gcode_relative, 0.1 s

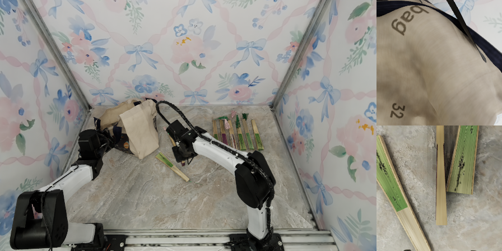R 337 -22 110, 31 13 -94, 39 -92 0, 44. L 426 330 178, 94 10 -33, 25 47 85, 7. Camera -120 -40 889, 63 0 -78, -1 -100 0

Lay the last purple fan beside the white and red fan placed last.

T1 G91 G1 X6.2 Y2.1 Z-12.8 A0.0 B0.0 C0.0 S33.7
T2 G91 G1 X0.0 Y0.0 Z0.0 A0.0 B0.0 C0.0 S0.0
